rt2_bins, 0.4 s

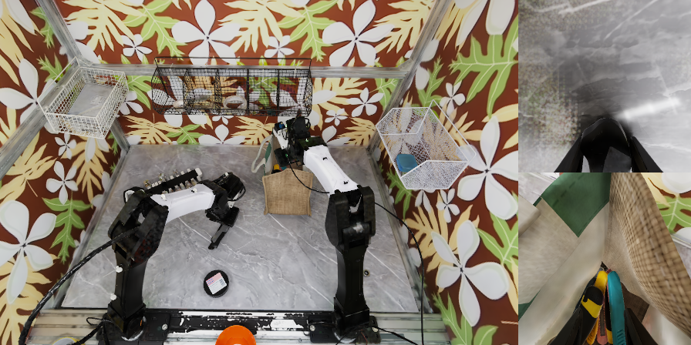R 534 -142 167, 56 23 -79, 43 -90 4, 36. L 346 66 14, 16 -5 -99, -32 -95 0, 39. Camera -120 -56 886, 63 0 -78, 1 -100 0

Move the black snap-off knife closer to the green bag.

0 121 125 167 132 134 114 154 129 128 141 128 127 128 255
